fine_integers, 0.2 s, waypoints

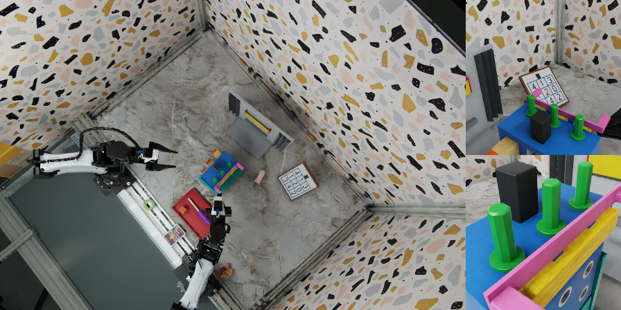R 285 -96 200, 67 71 -21, 73 -69 -1, 0. L 236 98 334, 68 -73 -6, -73 -69 0, 47. Camera 289 -169 1508, 10 12 -99, 76 -65 0
28550,-9611,20038,-19454,-8235,-15664,0,23650,9814,33430,17966,-7721,16931,4736

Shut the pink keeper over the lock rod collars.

28518,-9788,21788,-19184,-8257,-15916,0,23649,9812,33424,17956,-7740,16948,4798
